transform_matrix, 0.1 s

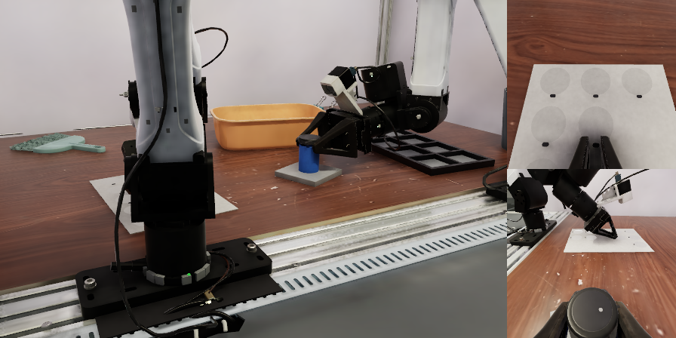R 220 3 58, -7 98 -16, 100 7 0, 39. L 263 270 16, 74 8 -67, 11 -99 0, 11. Camera -429 419 266, 86 -41 -32, -43 -90 0
right matrix: -0.009 0.997 -0.074 0.220 0.160 0.074 0.984 0.003 0.987 -0.003 -0.160 0.058; gripper: 0.039
left matrix: 0.666 0.107 0.738 0.263 0.075 -0.994 0.077 0.270 0.742 0.004 -0.670 0.016; gripper: 0.011

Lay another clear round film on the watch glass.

right matrix: -0.002 0.997 -0.074 0.219 0.164 0.073 0.984 0.002 0.986 -0.010 -0.164 0.056; gripper: 0.034
left matrix: 0.666 0.107 0.738 0.263 0.075 -0.994 0.077 0.269 0.742 0.004 -0.670 0.016; gripper: 0.001
